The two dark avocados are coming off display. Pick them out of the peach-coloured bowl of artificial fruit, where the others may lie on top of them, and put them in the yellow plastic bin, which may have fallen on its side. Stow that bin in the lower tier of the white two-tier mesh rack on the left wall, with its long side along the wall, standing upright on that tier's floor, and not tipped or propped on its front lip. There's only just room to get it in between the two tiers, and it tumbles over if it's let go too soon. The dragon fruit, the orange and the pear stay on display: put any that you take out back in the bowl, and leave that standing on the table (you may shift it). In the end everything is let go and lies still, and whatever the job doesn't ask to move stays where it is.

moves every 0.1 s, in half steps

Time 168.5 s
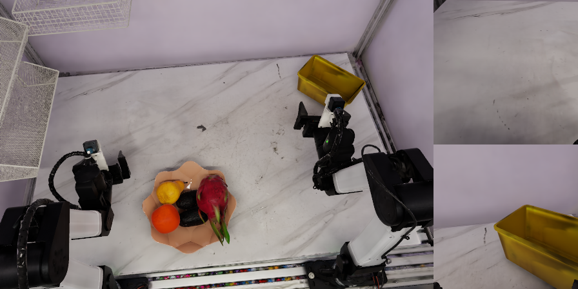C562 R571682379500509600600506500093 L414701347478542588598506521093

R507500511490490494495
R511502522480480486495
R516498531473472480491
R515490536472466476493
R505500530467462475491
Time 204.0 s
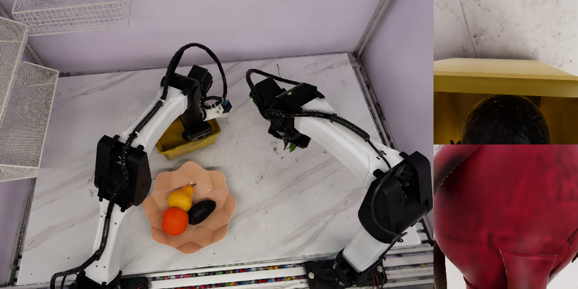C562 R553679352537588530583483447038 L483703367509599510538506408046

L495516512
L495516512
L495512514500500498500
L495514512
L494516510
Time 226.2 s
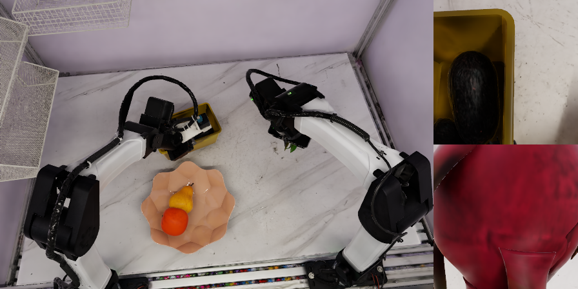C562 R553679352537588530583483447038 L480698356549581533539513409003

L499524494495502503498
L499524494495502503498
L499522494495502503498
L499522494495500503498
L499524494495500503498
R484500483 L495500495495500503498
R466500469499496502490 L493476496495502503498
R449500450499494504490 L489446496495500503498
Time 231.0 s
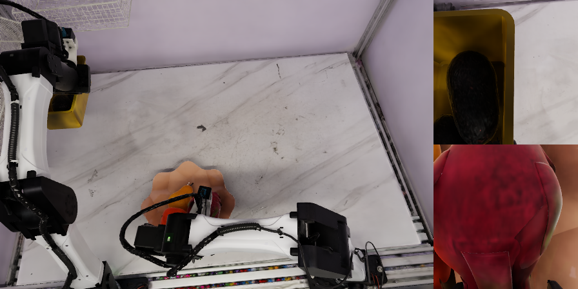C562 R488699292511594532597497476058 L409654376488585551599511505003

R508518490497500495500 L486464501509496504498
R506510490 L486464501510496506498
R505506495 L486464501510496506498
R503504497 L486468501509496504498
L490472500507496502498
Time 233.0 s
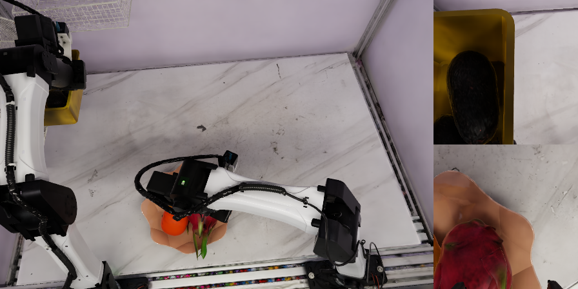C562 R500683309521594526587495450058 L407650376485583554599513507003

R544464565506518507500
R542462566506518507500
R542462566506518507500
R549462577508520506500
R542460564508516506500
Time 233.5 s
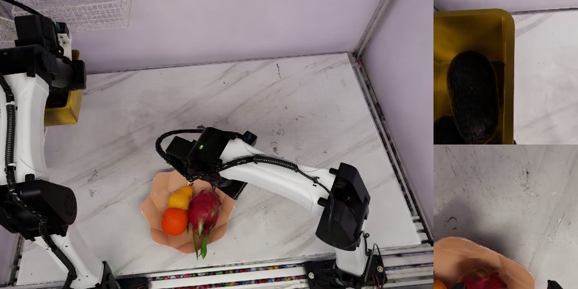C562 R509682322524594523577496436058 L407650376485583554599513507003

R538458563508514506500
R532456558508512506500
R533456560508512506500
R534462558507512504500
R532470546507510502500
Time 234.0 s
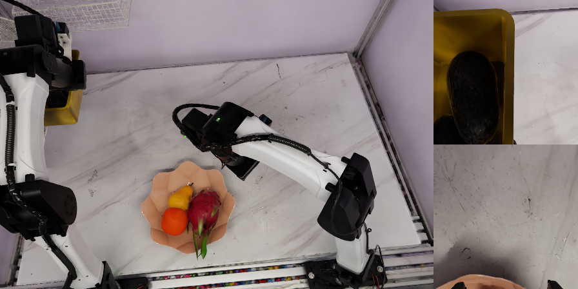C562 R514678332523595522569500428058 L407650376485583554599513507003

R520476530
R517478527504502499500
R515478527504502499500
R518480531
R519484528504504499500
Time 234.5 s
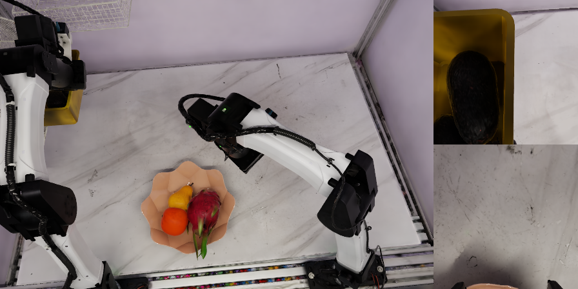C562 R516677336523595522567501425058 L407650376485583554599513507003

R519486528
R517484529504504499500
R515484527
R513486521
R510486516
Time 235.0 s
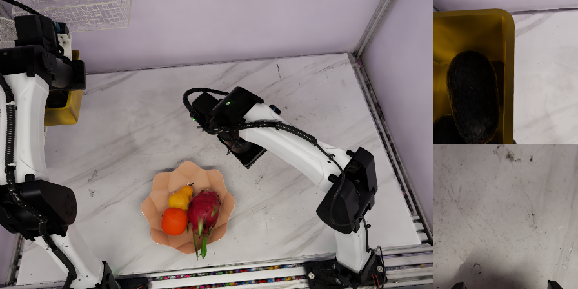C562 R518677339524595521564501424058 L407650376485583554599513507003

R509486512
R509486512
R509486512
R507486513
R507488513
R506492509
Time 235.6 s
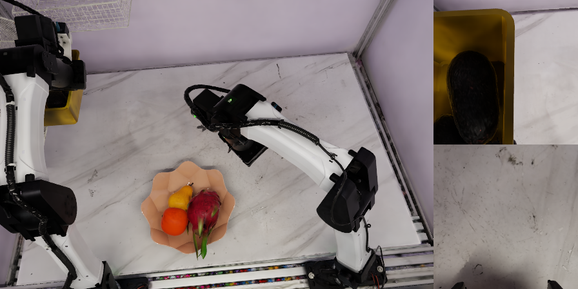C562 R518675340523595522565502424058 L407650376485583554599513507003

R505498505
hold
hold
hold
hold
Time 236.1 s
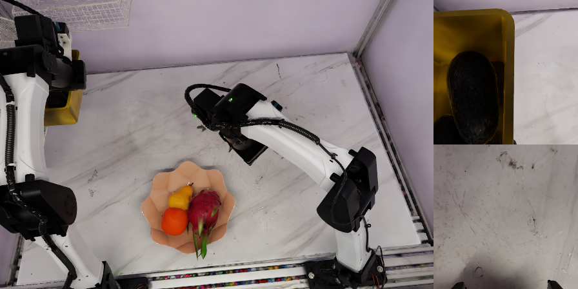C562 R519675340524594523565502424058 L407650376485583554599513507003

L495500497
L489498496502500500498
L486498495
L484492494506500501498
L487484497509500502498
L490480500511502502498
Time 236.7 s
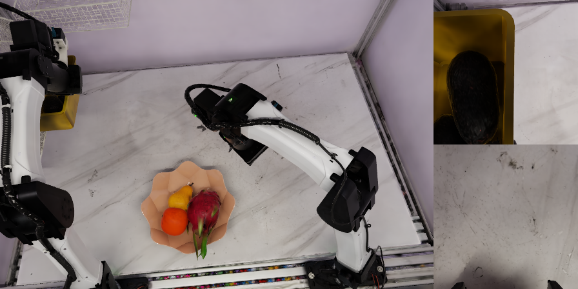C562 R519675340524594523565502424058 L404652373485584552599513508003

L489478505511502502498
L486482503511502502498
L486486503509502502498
L486488503507502502498
L485486506507502504498
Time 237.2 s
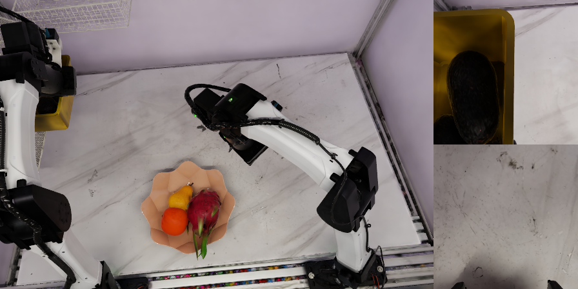C562 R519675340524594523565502424058 L401651372484583554599514508003

L487486507507502504498
L485486508507502504498
L483488508507502504498
L483488506505502505498
L483488506505500505498
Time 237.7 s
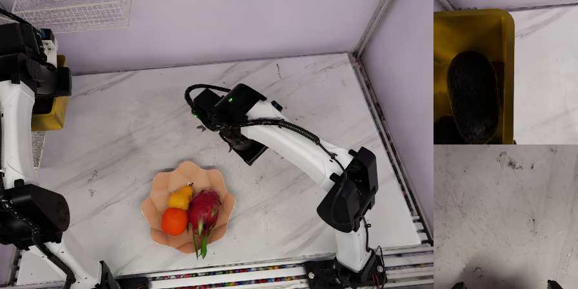C562 R519675340524594523565501424058 L398651372482582554598516508003

L483488506506500507498
L485488508506500507498
L481490507506500509498
L479492507505500511498
L477492506505500511498
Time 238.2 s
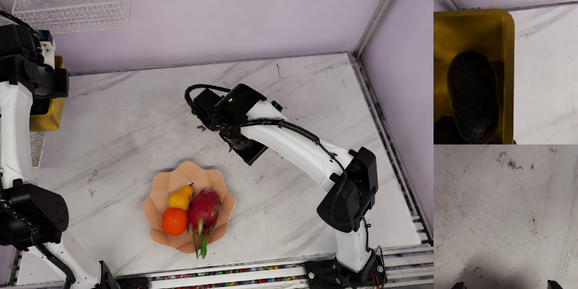C562 R519675340524594523565501424058 L396651372481582554598519507003

L477488506505500511498
L475488506505498513498
L477490506505498513498
L477490506505498513498
L475490506506498515498
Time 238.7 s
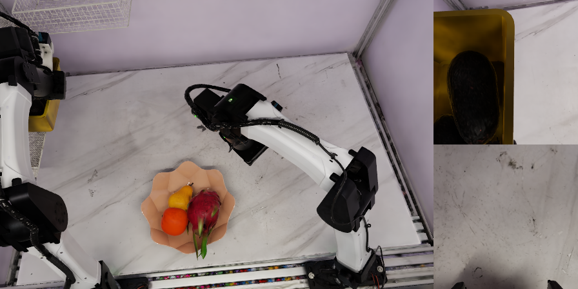C562 R519675340524594523565502424058 L392653372477581553597523506003

L475486506508498515498
L475486506506498515498
L475484506506498515498
L475484506508498515498
L475490506506498517498
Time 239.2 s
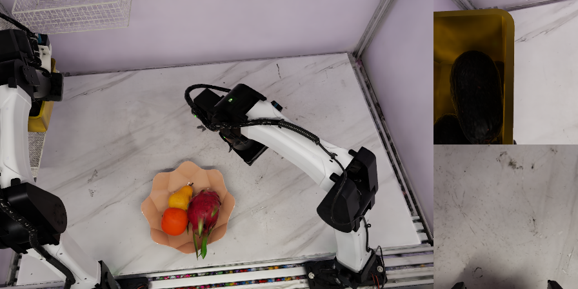C562 R519675340524594523565502424058 L389653371472580553595529506003

L475492506505498519498
L477490508507498521498
L479496507505498521498
L481496507507498521498
L484494510507498521498
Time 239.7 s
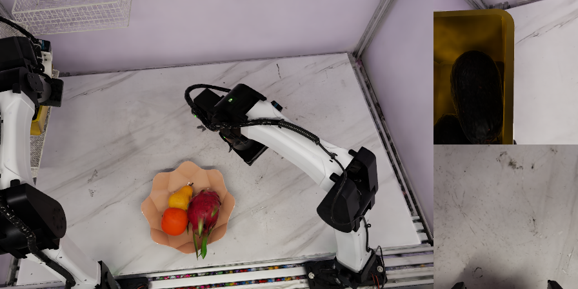C562 R519675340524594523565502424058 L386656370465578552592538505003

L486492511509498520498
L487488513511498520498
L491486513510498518498
L493488514510498514498
L495488515511498514498
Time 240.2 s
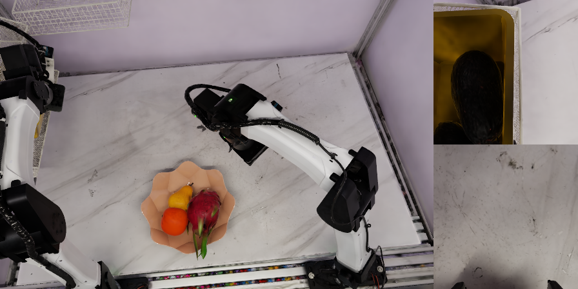C562 R519675340524594523565502424058 L384659370459575552589544506003

L497490513511500512498
L496492511511500510498
L497490513510500508498
L495488514510498506498
L493490514509498504498
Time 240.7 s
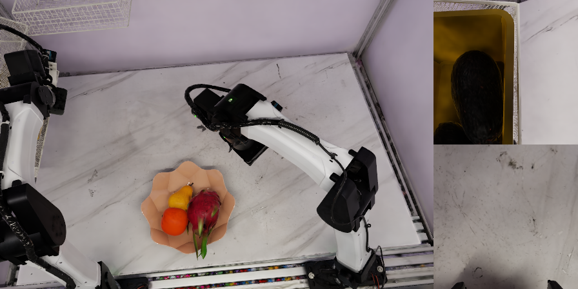C562 R519675340524594523565502424058 L384662370458574553589546506003

L493494512509498504498
L492498510509498502498
L494502510508500500498
L492498510508500500498
L490496511510500500498
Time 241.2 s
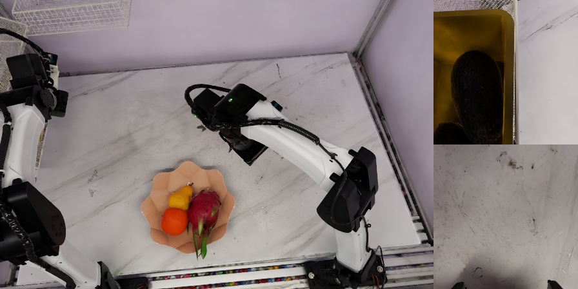C562 R519675340524594523565502424058 L383665370458574553589546506003

L493496512510500500498
L493500512510500498498
L495498512510500498498
L495500512508500498498
L495504512507500496498
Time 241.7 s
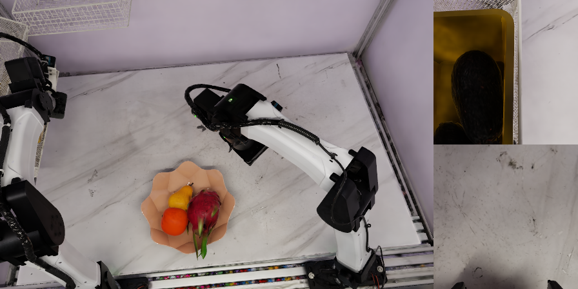C562 R519675340524594523565502424058 L382667370459574554589545507003

L496506509507500496498
L496506509505500497498
L500504508
L502504508
L502504508
L502504508
L502504508
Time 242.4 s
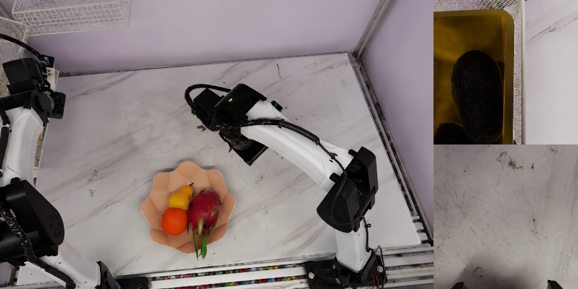C562 R519675340524594523565502424058 L381667370459573555589544507003

L501504506
L501504506
L501506504
L500506502
L500506502
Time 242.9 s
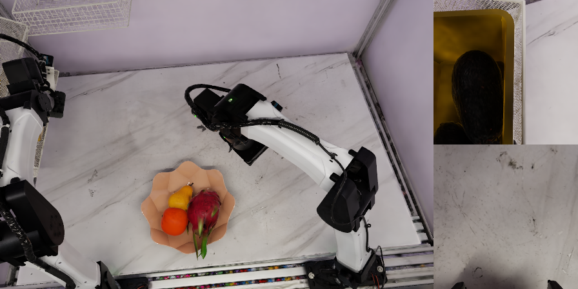C562 R519675340524594523565502424058 L381666371459572556590544508003

L500506500
L500508500
L500506500
L500506500
L500506500
L500506500
L500506500
L500506500
L500506500
L500506500
L500506500
L500506500
L500506500
L500506500
L501506498
L501506498
L501506498
L502502500498500499514
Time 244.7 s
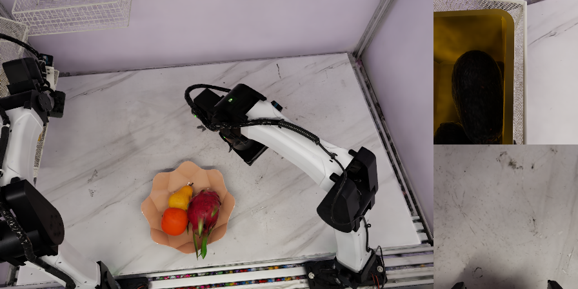C562 R519675340524594523565502424058 L381666371459572556589544509004

L502496500498500499507
L502492500498500500508
L501478498
L503466497502502501509
L504460499502502501507
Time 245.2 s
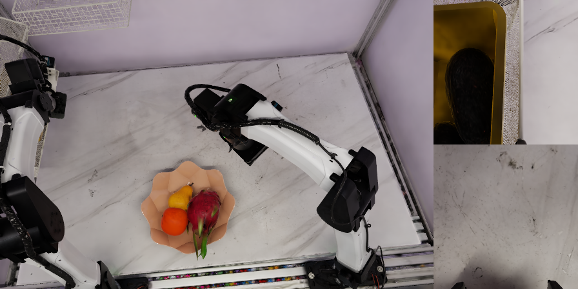C562 R519675340524594523565502424058 L381668372460574554590543508017

L508454498502502501516
L508452500502502501513
L517444494502502501513
L524436488502502501507
L547428474505498495509
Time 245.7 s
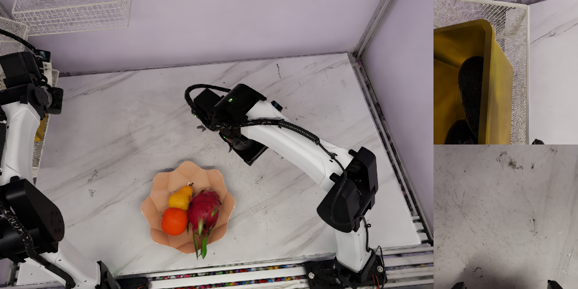C562 R519675340524594523565502424058 L381663372460574554590542509039

L569420461507496488506
L584422445513490478500
L588420436518486473500
L566430441519486477500
L558454443515486478500
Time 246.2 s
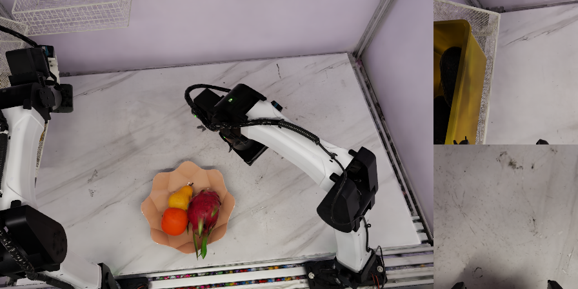C562 R519675340524594523565502424058 L395655365467575557594529517043

L552472449509486479500
L550478453507488480500
L546470458510490483500
L534466461509492487500
L529464464510494491500
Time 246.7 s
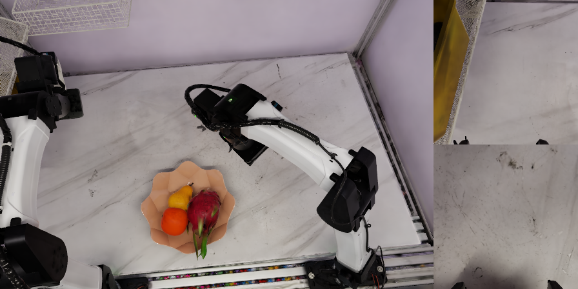C562 R519675340524594523565502424058 L402655360472577557595517525043

L524466470509496494500
L524470470509496494500
L524470470507498494500
L524468470507498494500
L524468470507498496500
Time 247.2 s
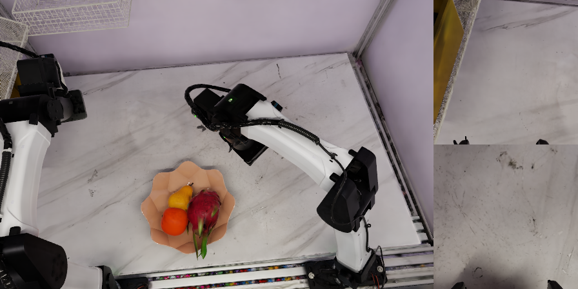C562 R519675340524594523565502424058 L405654358474577558595511528043

L518470473508498498500
L513472476
L507472480
L508472482
L506472482
